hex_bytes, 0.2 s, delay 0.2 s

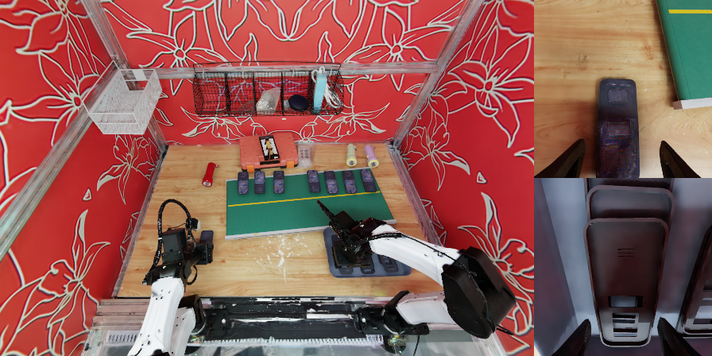R 252 837 269, 0 100 -1, 100 0 5, 62. L -247 816 323, 9 78 61, 99 -10 -3, 67. Camera 864, -2 79 61, 100 2 0

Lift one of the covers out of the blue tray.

80080080080080080061080080080080080080047C
